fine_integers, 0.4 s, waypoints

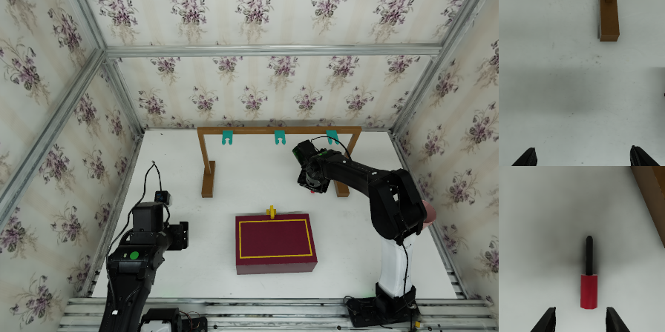R 424 -195 52, 33 -20 -92, -52 -86 0, 38. L 239 281 180, 63 -6 -78, -9 -100 0, 70. Camera -109 95 891, 61 -6 -79, -10 -99 0
42445,-19481,5192,28700,-7966,5753,3842,23888,28143,17983,29279,-1379,10420,6984

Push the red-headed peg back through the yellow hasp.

42573,-20122,2723,28717,-7864,5470,3836,23863,28120,17969,29284,-1379,10390,6988
